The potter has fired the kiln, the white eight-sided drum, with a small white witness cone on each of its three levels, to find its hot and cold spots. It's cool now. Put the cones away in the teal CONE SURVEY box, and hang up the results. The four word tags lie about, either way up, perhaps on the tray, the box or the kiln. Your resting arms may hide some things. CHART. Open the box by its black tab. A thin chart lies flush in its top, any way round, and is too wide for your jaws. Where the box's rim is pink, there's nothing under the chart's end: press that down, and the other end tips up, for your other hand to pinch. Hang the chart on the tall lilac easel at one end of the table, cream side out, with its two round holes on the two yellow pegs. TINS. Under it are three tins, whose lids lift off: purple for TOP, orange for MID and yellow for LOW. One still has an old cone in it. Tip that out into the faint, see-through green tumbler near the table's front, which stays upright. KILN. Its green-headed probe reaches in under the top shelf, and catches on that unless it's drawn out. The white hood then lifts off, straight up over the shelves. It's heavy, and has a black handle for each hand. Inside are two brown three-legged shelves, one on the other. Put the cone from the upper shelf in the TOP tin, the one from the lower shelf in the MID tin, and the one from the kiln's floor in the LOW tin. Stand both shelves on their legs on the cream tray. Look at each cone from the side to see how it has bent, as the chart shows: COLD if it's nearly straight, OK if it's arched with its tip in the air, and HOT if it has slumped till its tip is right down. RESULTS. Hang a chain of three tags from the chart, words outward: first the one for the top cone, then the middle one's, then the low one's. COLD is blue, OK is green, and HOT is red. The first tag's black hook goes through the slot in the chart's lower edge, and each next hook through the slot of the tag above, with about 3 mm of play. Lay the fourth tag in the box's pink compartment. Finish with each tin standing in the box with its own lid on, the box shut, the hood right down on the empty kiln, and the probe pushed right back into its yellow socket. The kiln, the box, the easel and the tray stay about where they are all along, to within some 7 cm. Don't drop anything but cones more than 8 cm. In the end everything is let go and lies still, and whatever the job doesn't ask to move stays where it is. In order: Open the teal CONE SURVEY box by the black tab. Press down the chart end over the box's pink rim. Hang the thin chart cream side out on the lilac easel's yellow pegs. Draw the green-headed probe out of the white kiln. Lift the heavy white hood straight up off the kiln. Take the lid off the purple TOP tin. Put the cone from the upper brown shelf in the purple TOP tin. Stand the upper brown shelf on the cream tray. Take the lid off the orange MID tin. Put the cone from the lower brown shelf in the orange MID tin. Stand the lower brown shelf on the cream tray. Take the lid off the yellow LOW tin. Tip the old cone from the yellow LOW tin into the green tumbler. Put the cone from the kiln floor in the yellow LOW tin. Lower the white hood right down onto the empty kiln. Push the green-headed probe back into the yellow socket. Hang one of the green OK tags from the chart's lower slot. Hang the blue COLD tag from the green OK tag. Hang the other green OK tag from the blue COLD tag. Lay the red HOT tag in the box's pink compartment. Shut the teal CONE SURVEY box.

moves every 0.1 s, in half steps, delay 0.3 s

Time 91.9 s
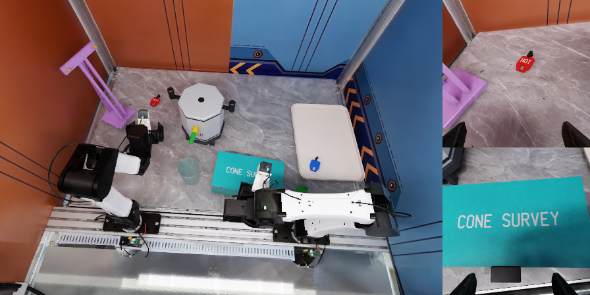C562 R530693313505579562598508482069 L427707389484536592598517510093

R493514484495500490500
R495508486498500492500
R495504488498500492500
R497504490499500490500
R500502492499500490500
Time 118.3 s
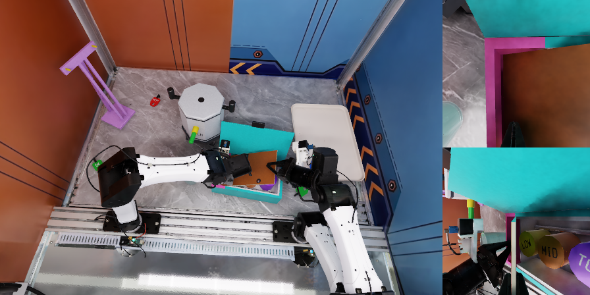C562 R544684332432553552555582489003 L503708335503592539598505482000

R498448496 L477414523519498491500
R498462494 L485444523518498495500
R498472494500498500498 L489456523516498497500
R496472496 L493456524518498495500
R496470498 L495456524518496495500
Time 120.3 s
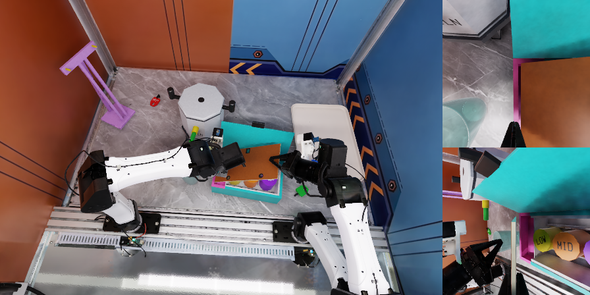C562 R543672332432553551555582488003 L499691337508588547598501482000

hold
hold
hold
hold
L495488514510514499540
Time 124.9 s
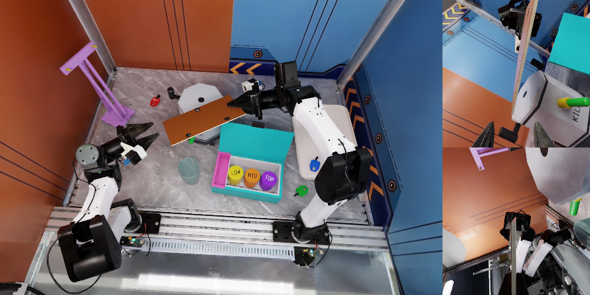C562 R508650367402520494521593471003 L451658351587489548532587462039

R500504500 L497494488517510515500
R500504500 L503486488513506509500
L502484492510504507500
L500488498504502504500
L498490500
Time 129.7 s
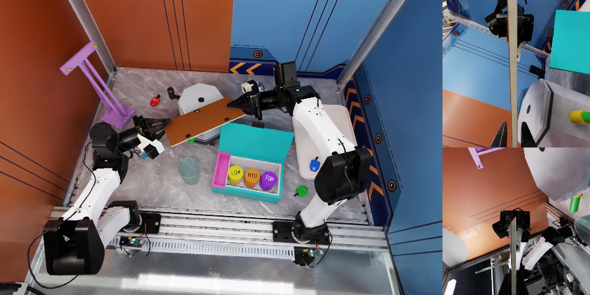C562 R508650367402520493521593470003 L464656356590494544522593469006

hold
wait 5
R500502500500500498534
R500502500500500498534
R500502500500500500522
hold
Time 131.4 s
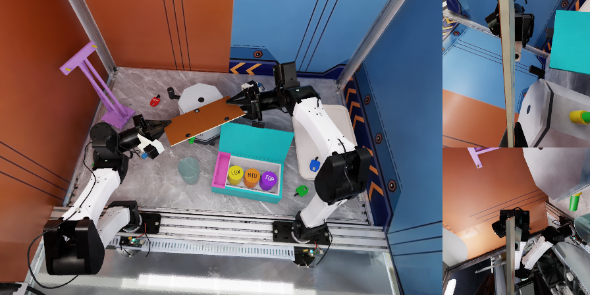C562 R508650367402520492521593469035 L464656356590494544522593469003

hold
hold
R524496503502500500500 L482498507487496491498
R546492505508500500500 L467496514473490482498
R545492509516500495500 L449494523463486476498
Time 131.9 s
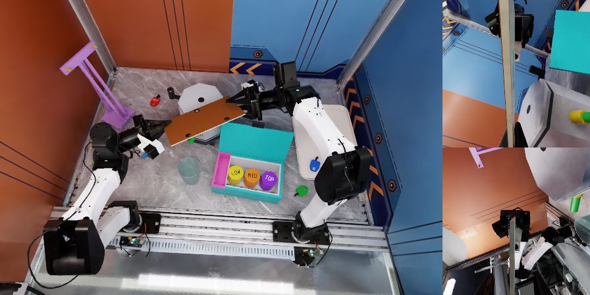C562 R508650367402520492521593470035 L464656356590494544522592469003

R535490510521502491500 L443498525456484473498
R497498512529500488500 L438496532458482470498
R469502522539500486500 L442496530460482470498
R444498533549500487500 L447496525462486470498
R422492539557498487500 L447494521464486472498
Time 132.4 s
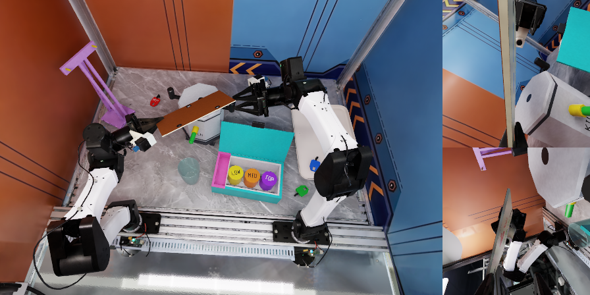C562 R513649370403523496523595479035 L455655360584492554536581455003

R438488536548500491500 L463494514475490477498
R438484538548502493500 L463494514477492479498
R434486538548504495500 L463494514477492477498
R434484538546504495500 L459494516477492479498
R422482533550504497500 L459494514477492477498
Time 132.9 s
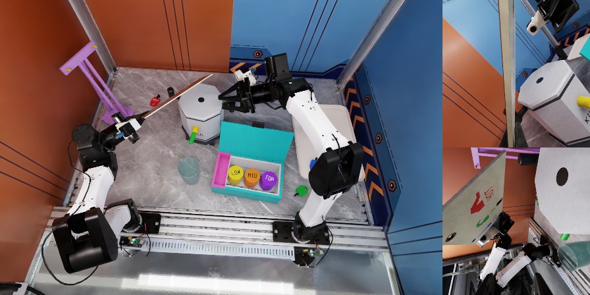C562 R500650373405531499531595503035 L445655365576492564554563444003

R418482533552504499500 L459496512477492477498
R426480532550506501500 L461498510479494479498
R422480533552506503500 L461502510479494479498
R420478533554508503500 L459502510479494477498
R424476531552508505500 L461502510481494479498
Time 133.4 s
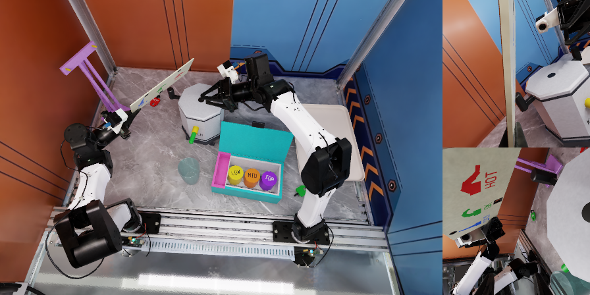C562 R484652376406533505533591526035 L435655369568492573569542441003

R417474527554508507500 L458504508479494479498
R417472525555510509500 L458504508479494479498
R421470525555510509500 L460506508481494479498
R417470521555512511500 L458516508476496475498
R417468521557512513500 L456522509474496473498
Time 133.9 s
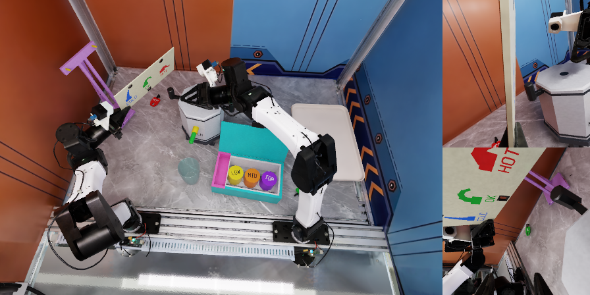C562 R468655377406532513534582547035 L425655372561493579578524442003

R423466521555512515500 L458518508479496477498
R421466517555514517500 L458516506481496477498
R421464513555516519500 L458518506478496475498
R424462510553516519500 L460518506481496477498
R428472502547512517500 L462516506481496477498
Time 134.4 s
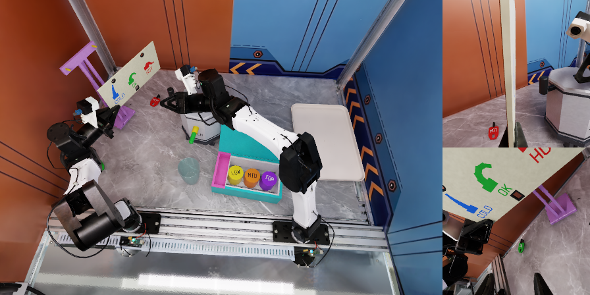C562 R453659376406526520533571563035 L417659374555496584584503445003

R432482500541510516500 L462518506481496477498
R432486496537510516500 L460520508480496475498
R446476499533508516500 L470518506485498479498
R464464502527508514500 L466520508485498479498
R483450511523508515500 L463516510485496481498
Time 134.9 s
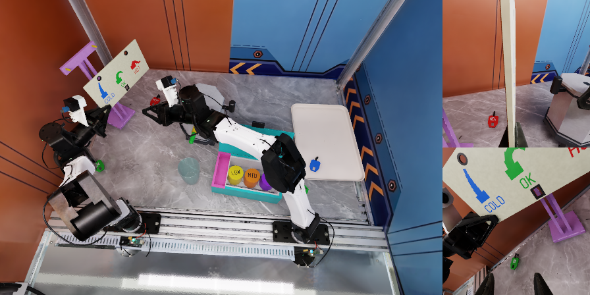C562 R438665373405519526532558575035 L407662376548498588586482452003

R491440515519508515500 L459512512487496483498
R497442516517508515500 L465510512491498488498
R497452514513508513500 L471512510496502494498
R499458514513506511500 L477510509
R499462514511506509500 L482506507
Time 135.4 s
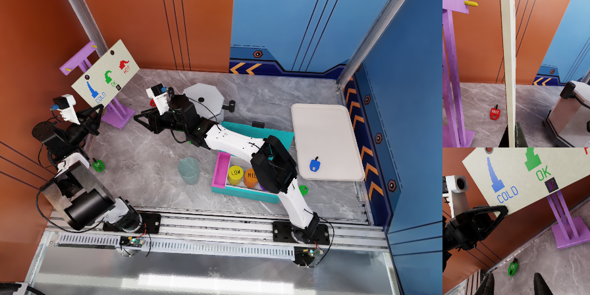C562 R432666370405515527531553579035 L399665379544500590585466459003

R499466512508504508500 L488502505502506504498
R498474506506504506500 L490500503502506504498
R500488502 L490500503502506504498
L488502503502504504498
L494502500502506504498
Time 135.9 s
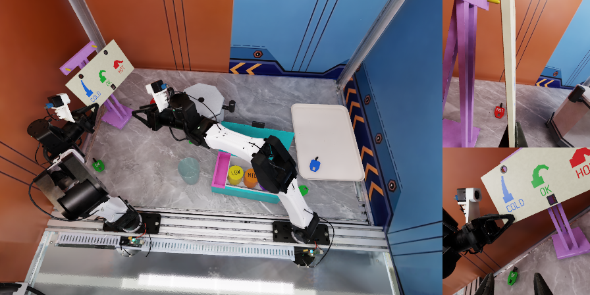C562 R432661372405510530531550581035 L395667381543502590584462461003

R500504500 L498502498502506504498
R500504498 L502500496504506506498
R500504498 L504502496504506506498
R500504498 L504502496504506504498
R502504500 L504500496504506504498
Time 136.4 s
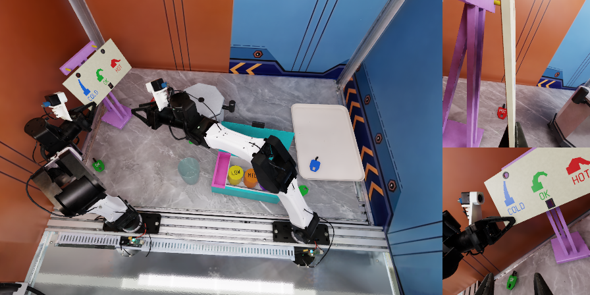C562 R432661372405509531531550581035 L393667382542502591584462461003

R502504500 L504500496502504504498
R500504500 L504498496
R500504498
R500504498
R500504500
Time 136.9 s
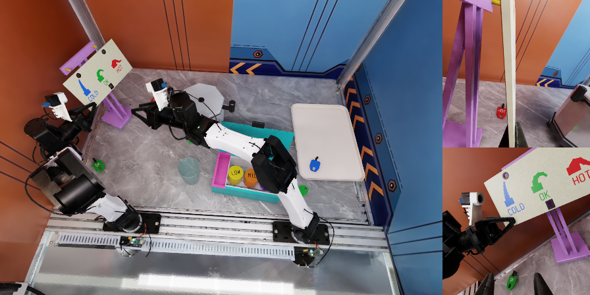C562 R432661372405509531531550581035 L393667382544501590583463459003

R500504500
R500504500
R500504498
R500504498 L494492502500500502498
R500504498 L486484507502500504498
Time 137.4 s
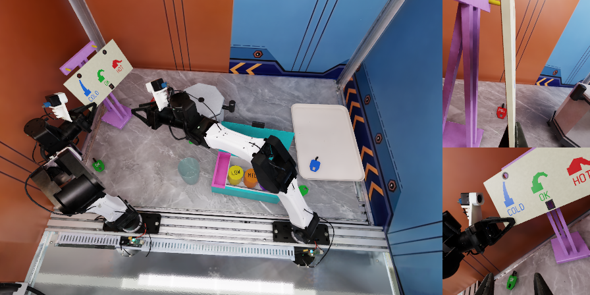C562 R432661372405509531531550581035 L393667382545501589584464459003

L483480509502500506498
R502504500 L483484509
R502504500 L485496509
L485506509
R500504498 L483512511
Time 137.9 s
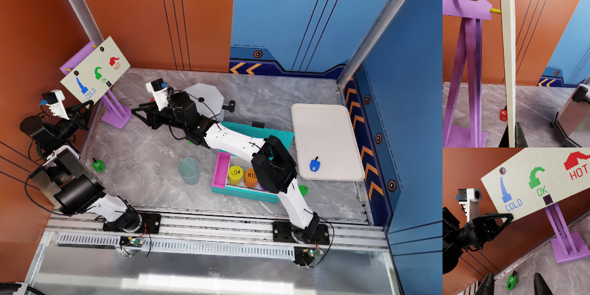C562 R432661372405509531531550581035 L391664383544501590585468458003

L483516511
L488514509
L494510504
L498508504
L498508504
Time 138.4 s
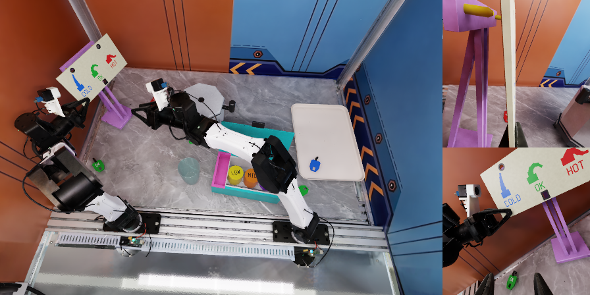C562 R432661372405509531531550581035 L388663384544501590585468458003

L496508504
L498508502
hold
hold
hold
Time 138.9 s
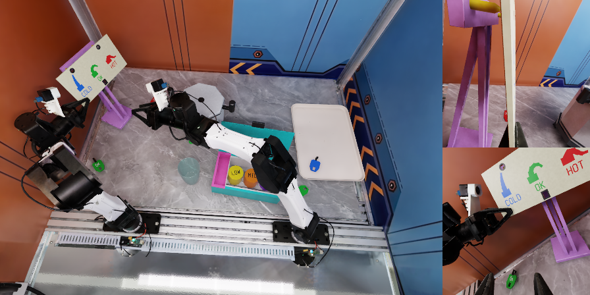C562 R432661372405510531532550581035 L388664384544501590585467458003

hold
L496500502
L494500504502500502498
L490500507
L488500507
L486498505
L484496507
L486498505
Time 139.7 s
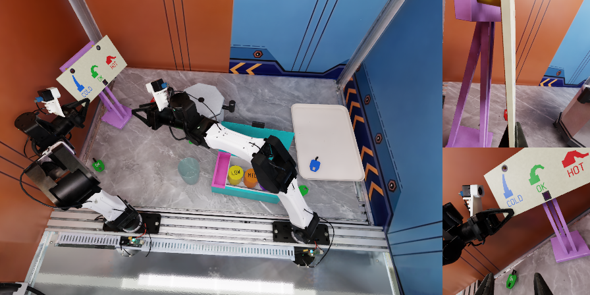C562 R432661372405510531532550581035 L387665385545502589584466458003

L486498505
L490498503
L490498503
L492498502
L492498502
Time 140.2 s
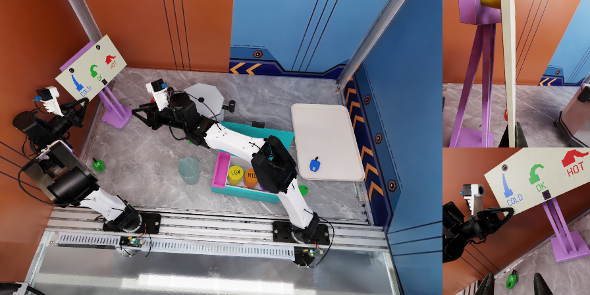C562 R432661372405510531532550581035 L386665386546501589584467457003

L494498502
L494498502
L496498502
hold
hold
hold
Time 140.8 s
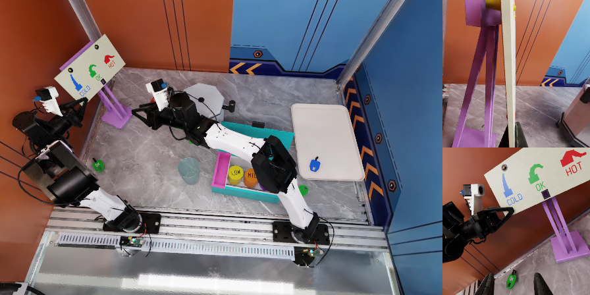C562 R432661372405510531532550581035 L385665386545501589585468458003

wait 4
L510498495
L517498491498500498498
L523496489
L529496484
L531496482
L533496482
L531498484
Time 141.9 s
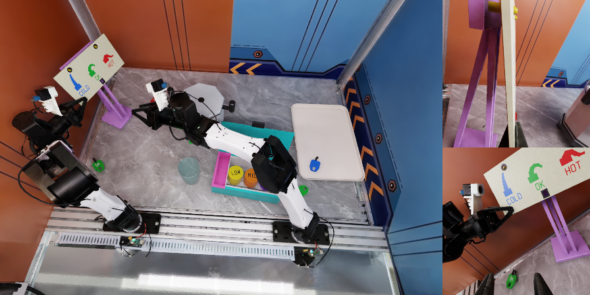C562 R432661372405510531532550581035 L385665385544501590585467459003

L531504484
L529510486
L523510489
L519512491
L516512493
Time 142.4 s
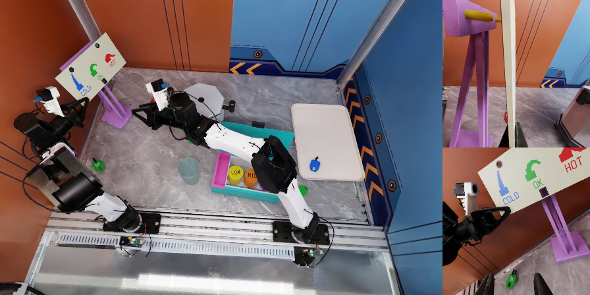C562 R432661372405510531532550581035 L389662383544500590586470458003

L518512493
L518512493
L518512493
L514508493
L508504496
hold
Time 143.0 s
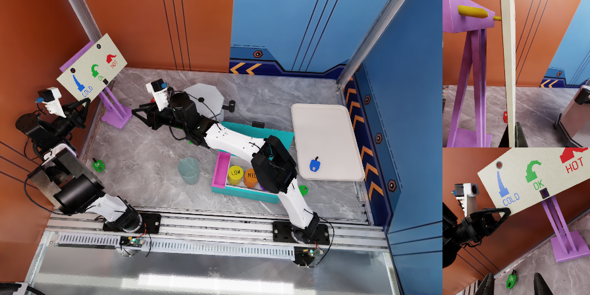C562 R432661372405510531532550581035 L391663383544501590585468459003

hold
hold
hold
hold
L494502504502500502498
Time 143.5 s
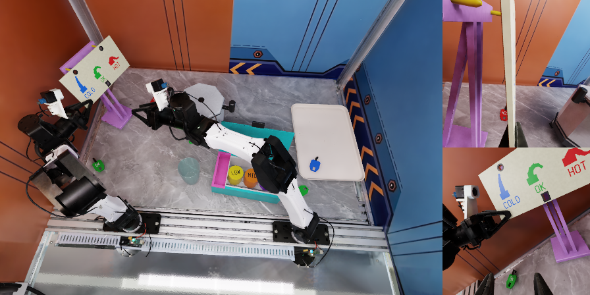C562 R432661372405510531532550581035 L391664382544502590585466459003

L490502509
L487504511504502502498
L483504513
L479504515
L479498513
L483490511504502506498
L486486509504502506498
L490486507504502506498
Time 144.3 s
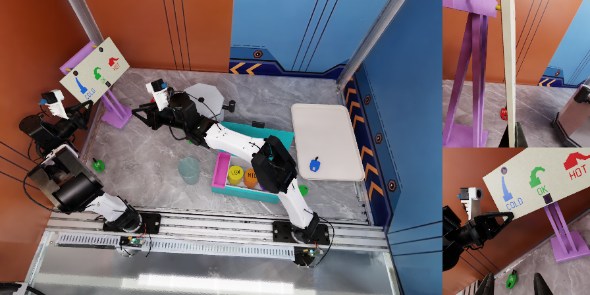C562 R432661372405510531532550581035 L390666384544502590584464460003

L490490505504502504498
L490492505504502504498
L490492505504502504498
L492492504504502504498
L494494502
L496496500
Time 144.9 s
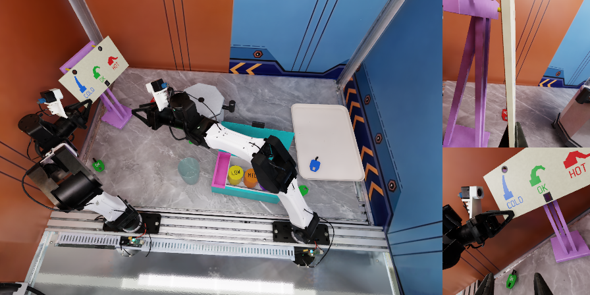C562 R432661372405510531532550581035 L389665384544501590584465459003

hold
hold
hold
hold
hold
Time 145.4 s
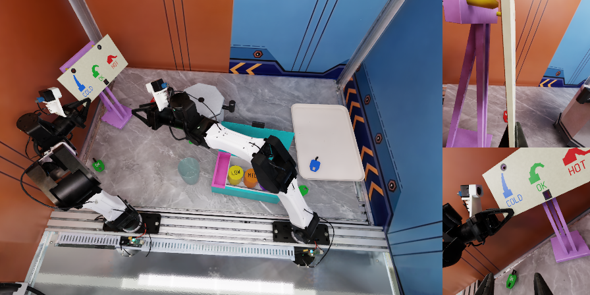C562 R432661372405510531532550581035 L388665385545500589585468458003

L494502500
L490504503
L486504505
L486504507
L486504507
L486502507
L492502504
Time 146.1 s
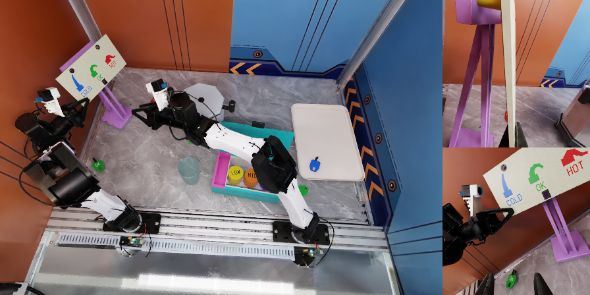C562 R432661372405510531532550581035 L386665386545500589585467458003

hold
hold
hold
L508500496
L514498493
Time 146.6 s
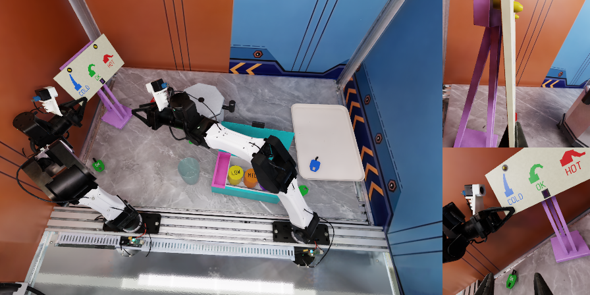C562 R432661372405510531532550581035 L385665386545500589585467458003

L521498489
L527496486
L531496482
L531496482
L529498486
L529500488
L527502488
L527504488
L521506491
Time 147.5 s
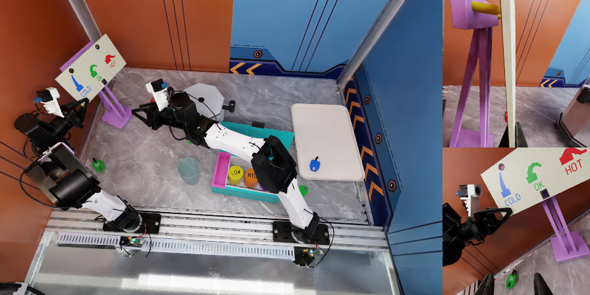C562 R432661372405510531532550581035 L388664384545500589585469457003

L516506493
L512508495496498496498
L512508495496498496498
L512508495496498496498
L512508495496498496498
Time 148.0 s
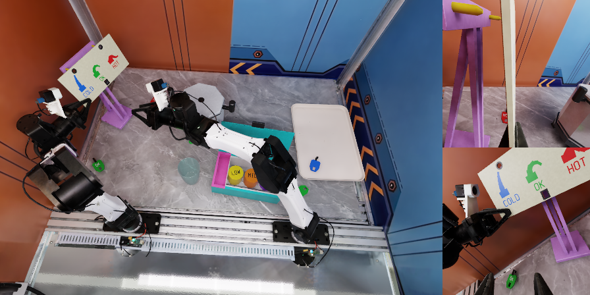C562 R432661372405510531532550581036 L390663383546500589585470456003

L510508495
L504506498
L500506500
hold
hold
hold
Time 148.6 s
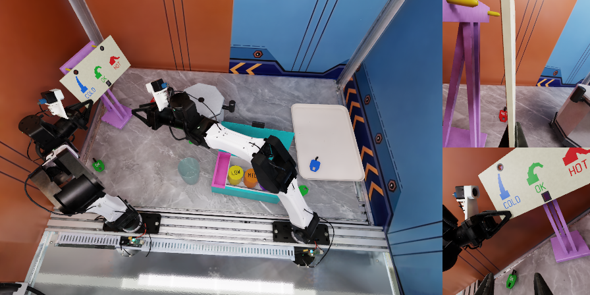C562 R432661372405510531532550581036 L391664382545501589584467458003

hold
hold
L496500504
L490502507498498500498
L487502511
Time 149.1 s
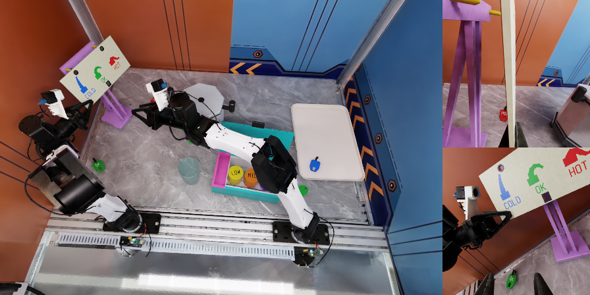C562 R432661372405510531532550581036 L391664382545501589585467458003

L483502513
L477498515
L477498515
L481496513
L485494509
L486492507
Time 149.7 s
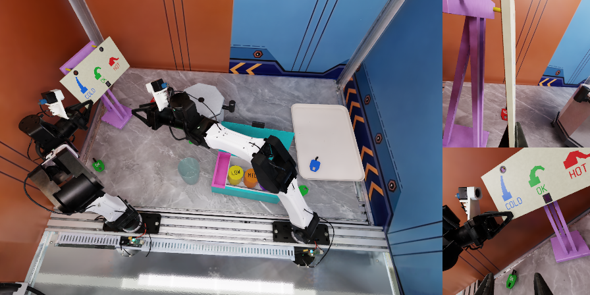C562 R432661372405510531532550581036 L390665384544502590585466459003

L486492507
L488492507
L490494507
L494498502
hold
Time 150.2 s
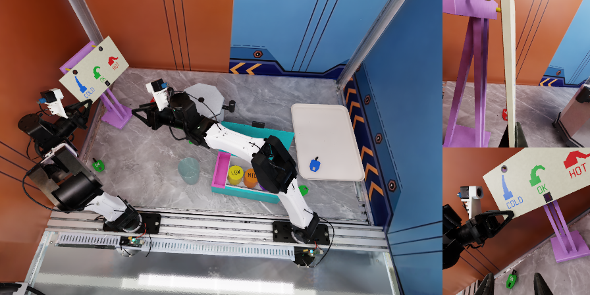C562 R432661372405510531532550581036 L389665385544502590585467459003

hold
hold
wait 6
L496500500
L492500500
L488500503
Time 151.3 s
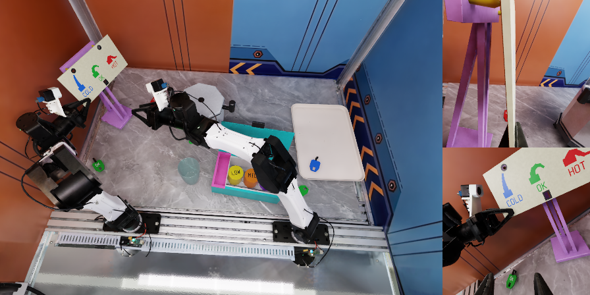C562 R432661372405510531532550581036 L388665385544501590585467459003

L486502505
L486502507
L486504507
L492502504
hold
hold
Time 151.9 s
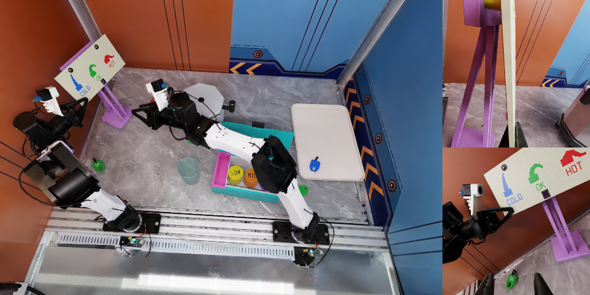C562 R432661372405510531532550581036 L385665386544502590585467459003

hold
L508498496
L516498493
L521496489
L527496486
L531494482
L533496482
L529498486
L527500488
